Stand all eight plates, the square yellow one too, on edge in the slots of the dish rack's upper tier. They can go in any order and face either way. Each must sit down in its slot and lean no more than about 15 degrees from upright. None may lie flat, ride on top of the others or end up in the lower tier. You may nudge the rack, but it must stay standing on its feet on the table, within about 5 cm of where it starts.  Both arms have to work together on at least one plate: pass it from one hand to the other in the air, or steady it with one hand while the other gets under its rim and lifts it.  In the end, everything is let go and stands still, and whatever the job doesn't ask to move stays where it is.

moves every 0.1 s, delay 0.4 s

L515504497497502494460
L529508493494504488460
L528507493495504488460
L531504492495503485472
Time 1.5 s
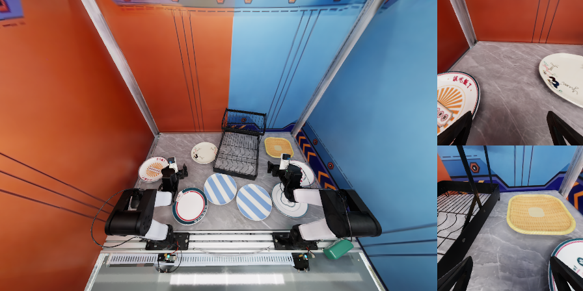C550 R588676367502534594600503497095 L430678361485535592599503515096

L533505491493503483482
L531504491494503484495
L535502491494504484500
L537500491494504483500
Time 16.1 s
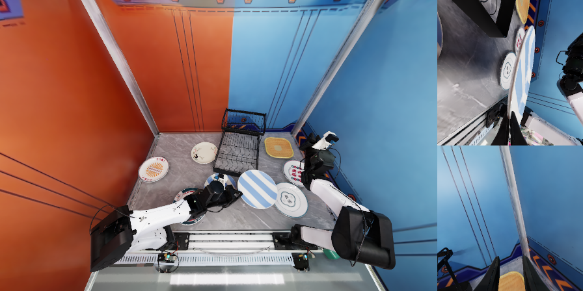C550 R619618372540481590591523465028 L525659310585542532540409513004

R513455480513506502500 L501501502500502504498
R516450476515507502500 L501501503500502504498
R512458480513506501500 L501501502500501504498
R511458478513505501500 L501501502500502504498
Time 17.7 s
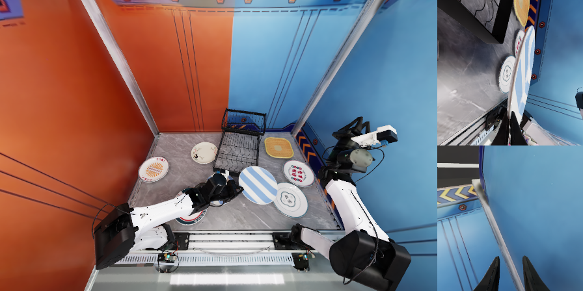C550 R634577351557449564582542461028 L527656315583545532544411512004

R501466468512503500500 L501501502499502504498
R501462464513504500500 L501501502499502504498
R500469470511503500500 L501501501499502504498
R498469467511503500500 L501502501500502504498
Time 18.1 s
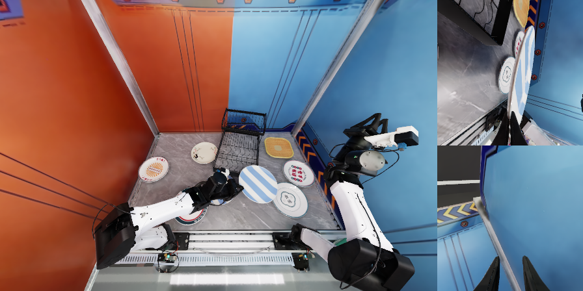C550 R635567343559442556581546463028 L527656316583546532545411512004

R497469466511502500500 L501502501500502504498
R497465461512503500500 L500502502500502504498
R498471468510502500500 L500502502499502504498
R496474468509502500500 L500501502499502504498
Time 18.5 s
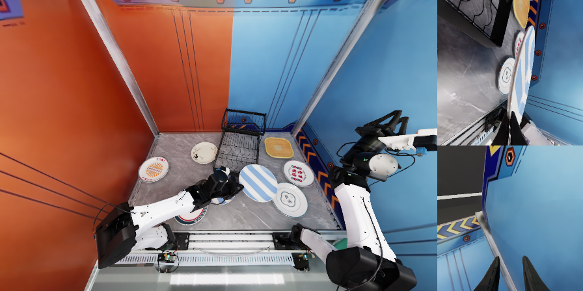C550 R635559335560436547580550466028 L527655317583547532546412512004

R496476469509502500500 L501501502499503504498
R495473464510502500500 L501501502500503504498
R495477471508502500500 L500502501500503504498
R493478468508501499500 L500502500499502504498
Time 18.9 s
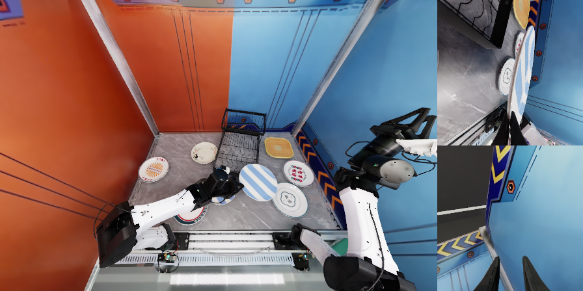C550 R634550324560430538580552470028 L527654318582548532547412511004

R492479468508501499500 L500502500499502504498
R491477463509501499500 L501501501499502504498
R492481472507501500500 L501502501499502504498
R490482470507500500500 L500502502499502504498
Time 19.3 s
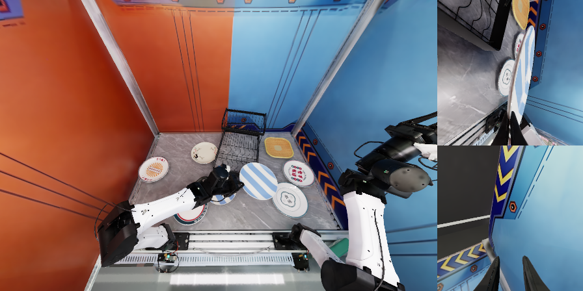C550 R633543315559425529580554474028 L527653319582548531548413511004

R490483471506500500500 L500502501499503504498
R488481465507500499500 L500502502499503504498
R492486475505501500500 L500503500499503504498
R490488475504500499500 L500502500499503504498
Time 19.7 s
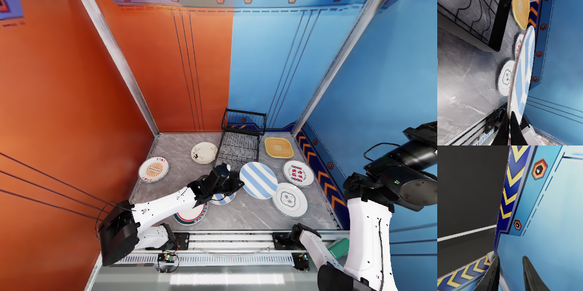C550 R629536303557420519582554479028 L528653320581549531549413511004

R487487472505500499500 L500502500499503504498
R485487470504499499500 L500501501499503504498
R488489477 L500502500499502504498
R485491475502499499500 L500502500499502504498
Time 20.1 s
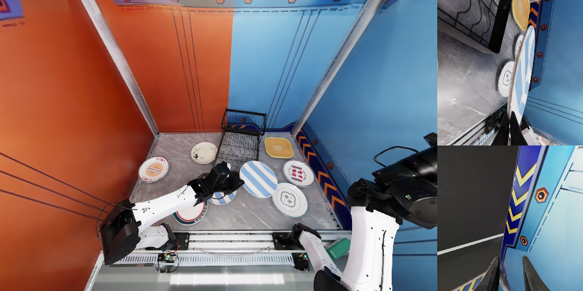C550 R625530292555417510583553484028 L528652321581550531550414511004

R484493476501499498500 L500503500499502504498
R481494474501498498500 L500503501499502504498
R486495481 L499503500499502504498
R480503488492497496500 L499502501499502504498
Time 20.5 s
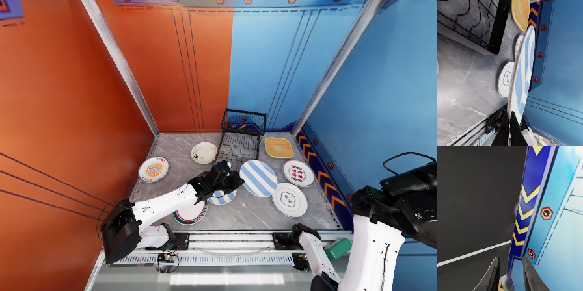C550 R619526281551414503586550489028 L528651322580551531550414510004

R475512494485496494500 L499501502499503505498
R479523514477495494500 L500500503499503505498
R487530534472495496500 L500500503499503505498
R499526546473497499500 L499502500499503504498
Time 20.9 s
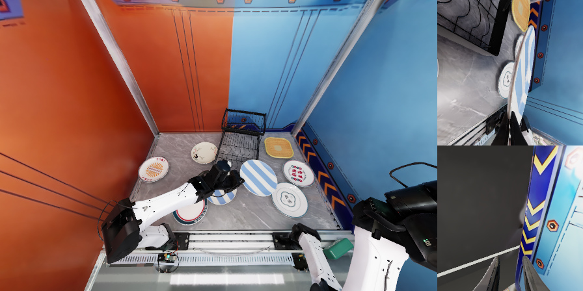C550 R613525271547412498588547494028 L528651323580552531551415510004

R505530557470498500500 L499504499498503505498
R505532556471498500500 L498504499498503505498
R503532547474498500500 L499503500498503505498
R501533544475499499500 L499502500498503504498
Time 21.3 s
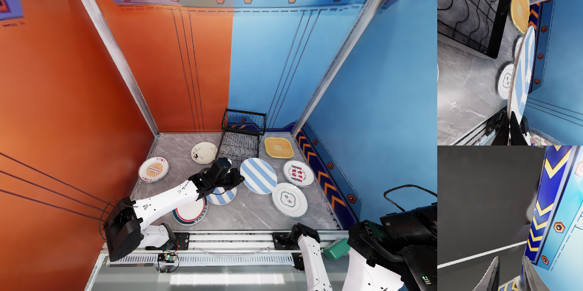C550 R605529266540409508592540494028 L528649325579553531553415509004

R500536543475499498500 L499502500498503504498
R501536542476500498500 L499503500498503504498
R501538541475502498500 L499503500498503505498
R501539540475502497500 L499502500498503505498
